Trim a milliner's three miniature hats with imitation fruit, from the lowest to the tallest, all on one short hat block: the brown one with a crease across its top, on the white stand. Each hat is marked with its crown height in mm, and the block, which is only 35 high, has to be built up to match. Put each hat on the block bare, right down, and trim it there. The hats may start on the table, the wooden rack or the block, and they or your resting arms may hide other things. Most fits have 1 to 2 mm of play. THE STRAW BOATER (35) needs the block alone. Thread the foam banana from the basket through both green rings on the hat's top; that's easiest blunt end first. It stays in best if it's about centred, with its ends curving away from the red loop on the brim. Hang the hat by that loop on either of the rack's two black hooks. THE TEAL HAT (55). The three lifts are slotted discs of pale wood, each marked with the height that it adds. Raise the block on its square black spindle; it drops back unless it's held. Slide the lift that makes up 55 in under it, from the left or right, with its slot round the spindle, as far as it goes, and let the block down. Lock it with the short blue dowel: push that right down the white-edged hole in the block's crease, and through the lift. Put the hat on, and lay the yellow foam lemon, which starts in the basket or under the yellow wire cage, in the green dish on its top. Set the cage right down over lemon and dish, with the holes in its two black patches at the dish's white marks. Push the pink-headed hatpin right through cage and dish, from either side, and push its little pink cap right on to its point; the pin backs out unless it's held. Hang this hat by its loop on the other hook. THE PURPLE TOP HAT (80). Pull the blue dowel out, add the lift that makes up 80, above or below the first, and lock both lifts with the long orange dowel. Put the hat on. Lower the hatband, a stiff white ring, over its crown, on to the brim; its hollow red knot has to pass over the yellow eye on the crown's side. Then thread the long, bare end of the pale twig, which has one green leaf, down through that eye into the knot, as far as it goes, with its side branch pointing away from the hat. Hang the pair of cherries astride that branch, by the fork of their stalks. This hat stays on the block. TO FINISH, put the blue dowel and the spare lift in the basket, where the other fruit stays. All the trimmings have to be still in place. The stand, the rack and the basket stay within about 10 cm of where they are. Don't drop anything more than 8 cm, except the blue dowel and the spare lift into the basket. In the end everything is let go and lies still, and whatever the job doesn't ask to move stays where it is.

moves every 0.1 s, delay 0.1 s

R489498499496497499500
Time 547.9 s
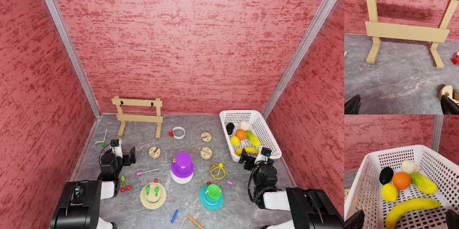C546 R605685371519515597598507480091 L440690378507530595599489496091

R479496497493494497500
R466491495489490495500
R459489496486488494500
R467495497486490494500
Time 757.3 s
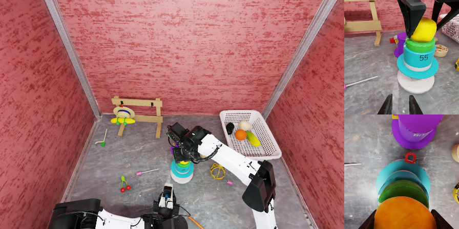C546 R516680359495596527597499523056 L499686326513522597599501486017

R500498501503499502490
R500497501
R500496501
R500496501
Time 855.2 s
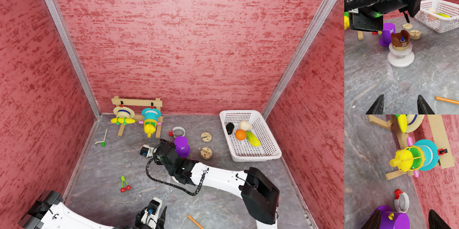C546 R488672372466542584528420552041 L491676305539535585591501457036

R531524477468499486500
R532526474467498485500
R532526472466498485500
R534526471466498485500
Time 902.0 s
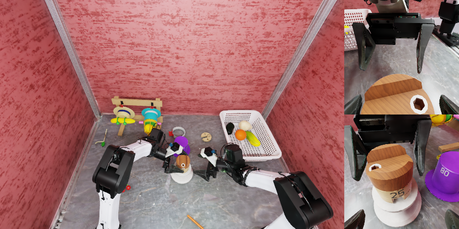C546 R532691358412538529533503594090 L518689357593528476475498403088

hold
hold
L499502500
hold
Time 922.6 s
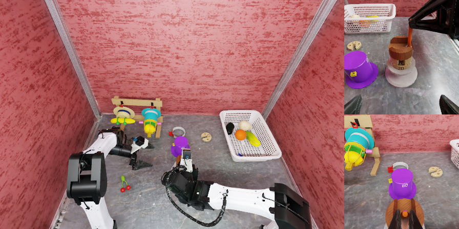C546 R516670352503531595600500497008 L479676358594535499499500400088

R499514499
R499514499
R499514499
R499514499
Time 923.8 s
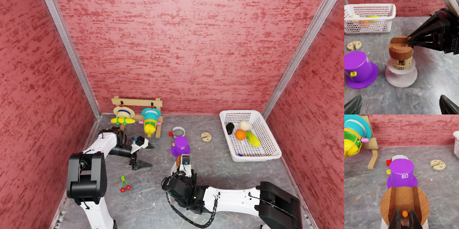C546 R516681352503531595600500496008 L479676358594535499499500400088

R499507499
R499504499
R500503499
R499502499
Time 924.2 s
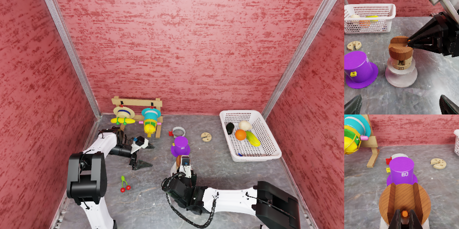C546 R516683352503531595600500496008 L479676358594535499499500400088

R499502499
R499502499
R499502499
R499502499
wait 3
R500501499499499499514
R500501499499499499508
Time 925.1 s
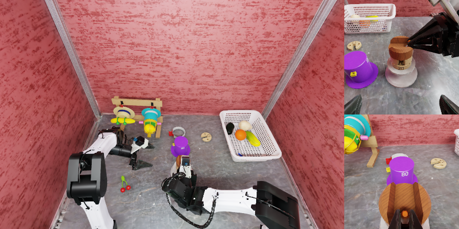C546 R516683352503531595600500497009 L479676358594535499499500400088

R500501499500499499506
hold
R501498502
R500496502
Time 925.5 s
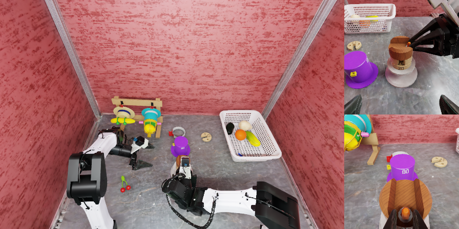C546 R516684351502532595600499498016 L479676358594535499499500400088

R500496502
R500497502
R501497502
R501497502
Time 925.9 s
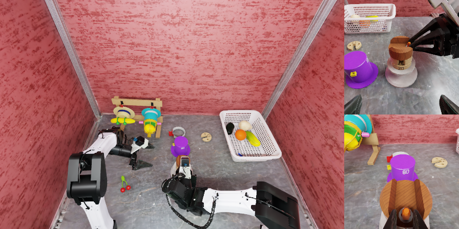C546 R515684352502531595600498498016 L479676358594535499499500400088

R501498501
R501498501
R500498501
R501498501
R500498501
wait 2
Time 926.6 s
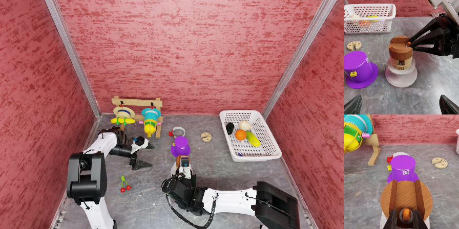C546 R515684352502531595600499498016 L479676358594535499499500400088

R500494491 L507502507500498505500
R500490481 L514504514499497510500
R503485472 L523506523499495516500
R505480467 L527506530500493521500
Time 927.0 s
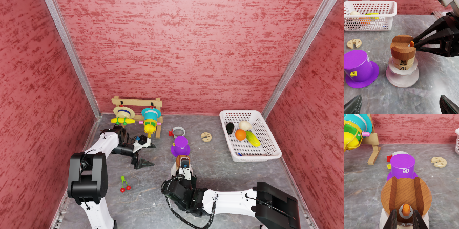C546 R515684348502532595600497499016 L483679360592540499500497400088

R507479476 L518502529502492518500
R516483478500503501500 L517501535503490520500
R524488476500503500500 L518503537503489522500
R522490479 L514502533503490518500
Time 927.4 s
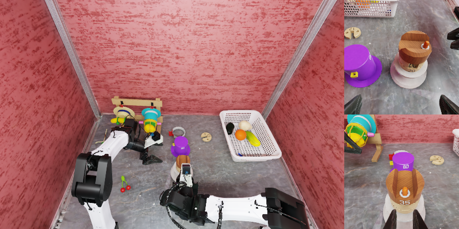C546 R516680341501532595600499499016 L490680366584554501504496400088

R528492474 L517507532502491518500
R534497472500502498500 L514513532499490519500
R536498471500502497500 L513512533500490519500
R535497473501502498500 L518511533500490521500
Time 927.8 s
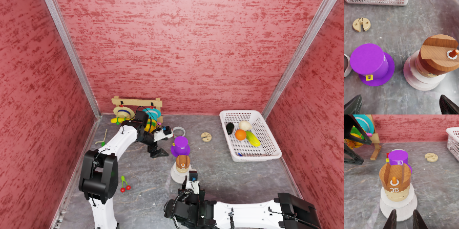C546 R522678333500532595600500500016 L497681375574567506510499401088

R534496476501503498500 L519513532499489523500
R529498482501503497500 L514512527499490519500
R522498490501503497500 L511515524499490519500
R517497497502503497500 L506516521498490518500
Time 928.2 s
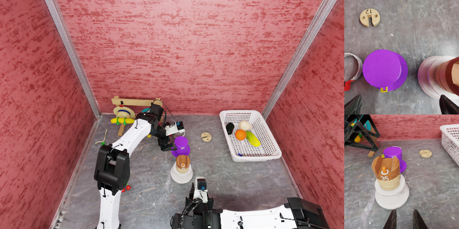C546 R528678326500533594600501499016 L506683383560579510515501401088

R513496498502502497500 L507513524500491517500
R510496499502501497500 L507512519500493515500
R509496499502500497500 L501510511500494512500
R507496499 L499509509500495510500
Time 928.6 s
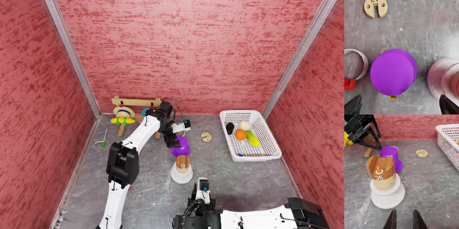C546 R530678326503532595600501497016 L510686389549587512521502402088

R505497499 L499508509500495509500
R502499499 L502508511501496508500
L503509510501496507500
L503509508501497507500
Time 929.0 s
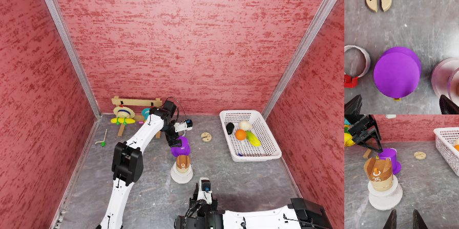C546 R531676325503531595600499497016 L510688391542590512523502403088

L503507509501497507500
L503506510502497506500
L501505507502497505500
L499505504501498504500
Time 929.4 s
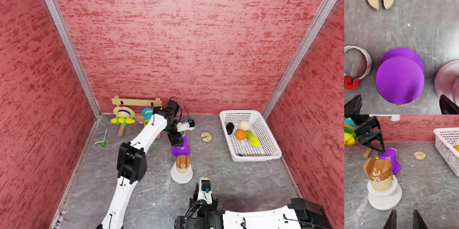C546 R531676325503531595600499497016 L512689393538591512524503403088

L498503505502498503500
L499503506502498503500
L499503506502498502500
L500502506502499502500
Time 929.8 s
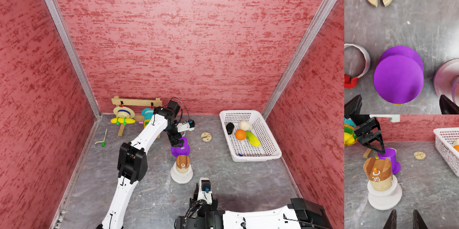C546 R531676325503531595600499497016 L512690393537592512525503403088

L500502505502499502500
L501501504
hold
hold
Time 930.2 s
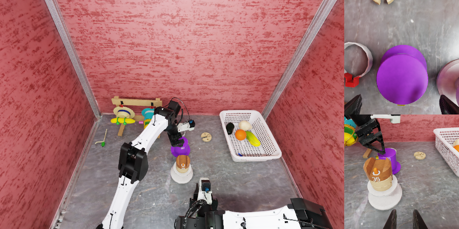C546 R531676325503531595600499497016 L511691394535593513526504404088

hold
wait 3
L503511502499502500500
L506521502498504501500
L506522501498504501500
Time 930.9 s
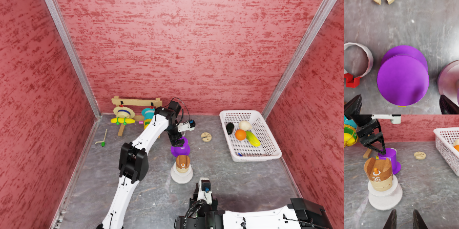C546 R531676325503531595600499497016 L512692394534593514526505404088

L506522499497504502500
L506516498498504501500
L506514499499504501500
L503513497498503501500
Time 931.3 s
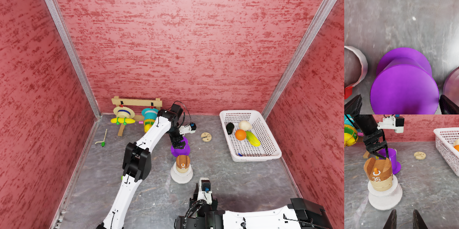C546 R531676325503531595600499497016 L514699395533594511525502403088

L503511498498503501500
L502507499
L502506498
L502507495
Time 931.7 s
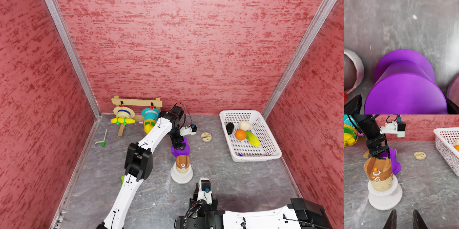C546 R531676325503531595600499497016 L515702396533594509524501403088

L502509495
L502512496
L501511495
L500508496
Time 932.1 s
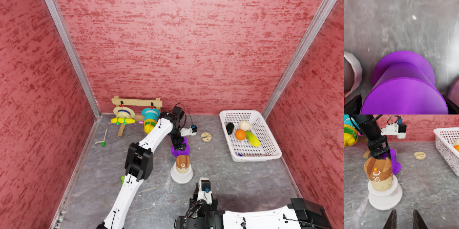C546 R531676325503531595600499497016 L515704396533594509523502403088

L499507495
L499507495
L499506495
L499505495
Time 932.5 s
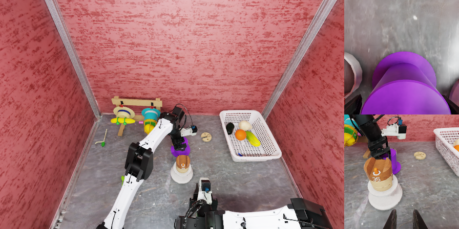C546 R531676325503531595600499497016 L515704396533594510523502403088

L499505495
L500504496
L500501498
L501499499
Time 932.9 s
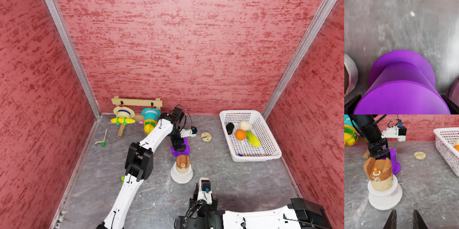C546 R531676325503531595600499497016 L515706395532594508522501402088

hold
hold
L500499499500500500477
L500499499500500500477
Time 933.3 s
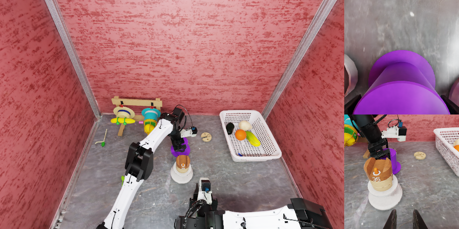C546 R531676325503531595600499497016 L515706395532594508522501402083

L500499499500500500487
L500499499500500500489
L500499499500500500489
L500499499500500500489
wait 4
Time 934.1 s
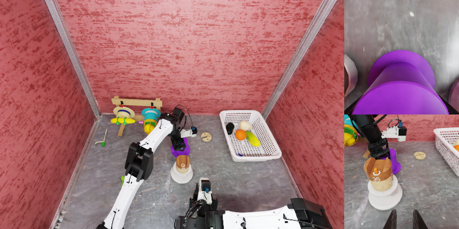C546 R531676325503531595600499497016 L515706395532594508522501402076

L500486499501500499490
L500474499503500498490
L500456497505496496490
L501439494507492494490
L502425493508484492490
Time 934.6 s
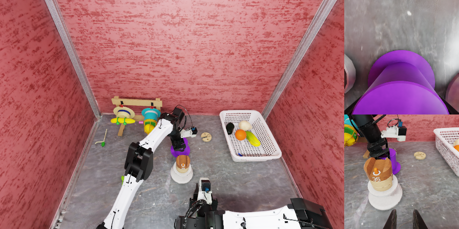C546 R531676325503531595600499497016 L515704393532595507522500403076

L504420494509477491490
L504424495509472491490
L503432495507470492490
L501437496506468493490
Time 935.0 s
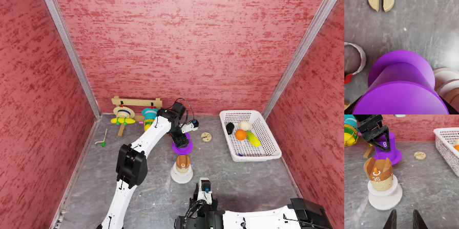C546 R531677325503531595600499497016 L516684387535592517539503408076

L499438496506467493490
L496440493505467493490
L495439491505466493490
L494445488505466494490
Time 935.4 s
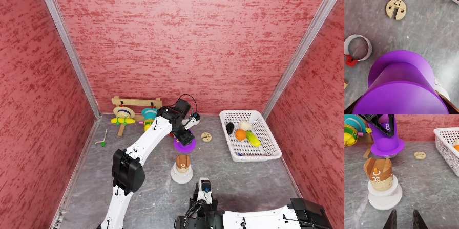C546 R531677325503531595600499497016 L518671383532590528562502421076

L493451486504466495490
L491464481502466497490
L489473479501465498490
L487484476499465499490
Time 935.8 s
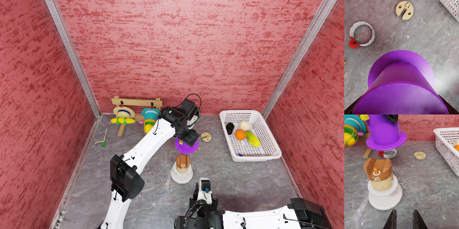C546 R531677325503531595600499497016 L519663375525591534580500441076

L485493475498467500490
L485494484499473500490
L487495489500476500490
L488493492502478500490
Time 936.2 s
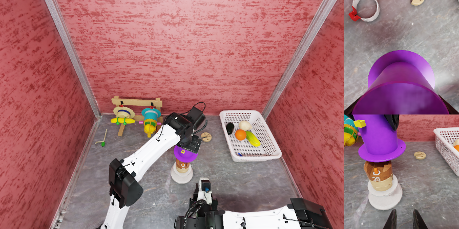C546 R531677325503531595600499497016 L518665365514593533592499462076

L489493491502480500490
L490491491502483500490
L491487496504486500490
L490487498504487500490
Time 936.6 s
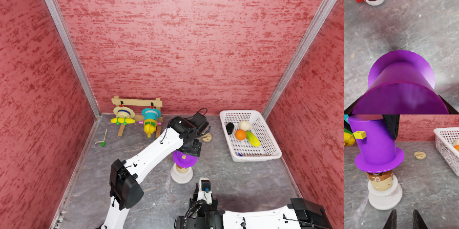C546 R531677325503531595600499497016 L517667361508595530597500475076

L490488499504488500490
L490489498504489500490
L491489497504489500490
L491488497504490500490
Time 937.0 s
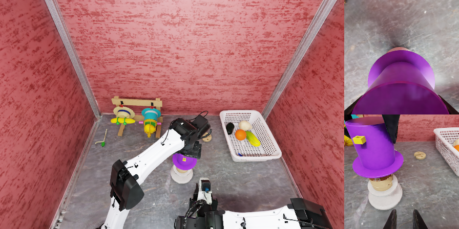C546 R531677325503531595600499497016 L516669358505596529599500483076

L492486500505491500490
L492485502505493500490
L491485504505494500490
L491485505505495500490
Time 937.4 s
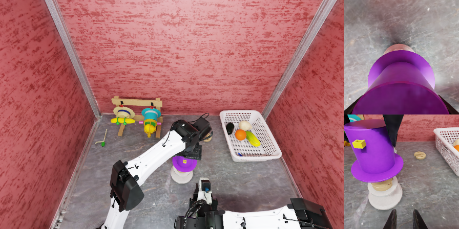C546 R531677325503531595600499497016 L516669356503596528599500488076

L492485505505496500490
L492485505505496500490
L493485505505497500490
L496487505505498499490
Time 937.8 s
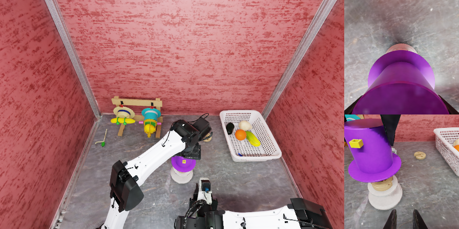C546 R531677325503531595600499497016 L515668356501596529599502490076

L498490505504498498490
L500495504
L502500503
L503502502
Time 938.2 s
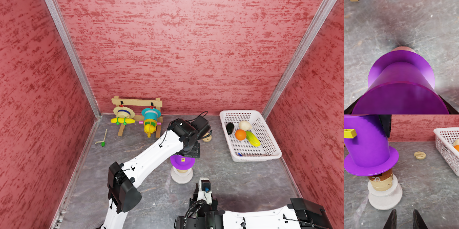C546 R531677325503531595600499497016 L514665357501595533600501492076

L503502502
L502502502
L502502501
L502502500
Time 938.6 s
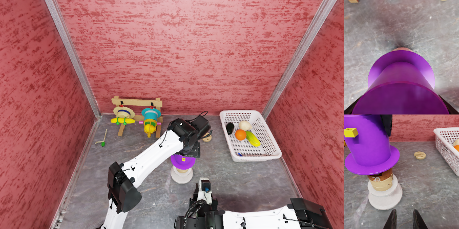C546 R531677325503531595600499497016 L514665357502594533600501492076

L501503500
L500503500
L500503500
L500503499
L500503499
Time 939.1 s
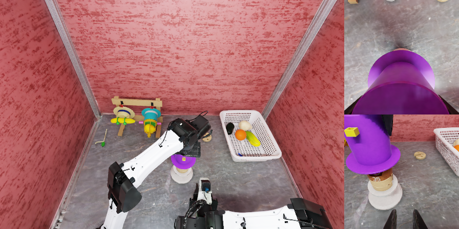C546 R531677325503531595600499497016 L514665357503594534600500492076

L500503499
L500503499
L500503499
L500503499
L500503499
L500506500498501501490
L501509502497502501490
L502512502497503500490
L502515503497503501490
L501517503497502501490
L502515503
L502517503
